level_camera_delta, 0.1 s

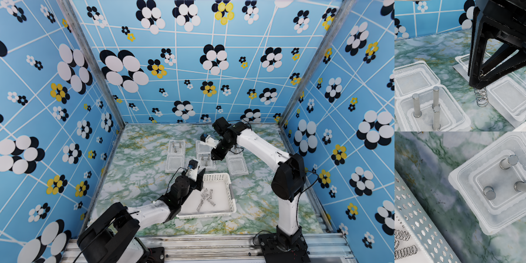R 93 720 457, -33 94 5, 51 14 85, 15. L 25 710 384, 51 22 83, 86 -11 -50, 31. Camera 878, 1 75 66, 100 -1 0

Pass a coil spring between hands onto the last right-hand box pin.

R538496528529498488485 L493517482494518529493
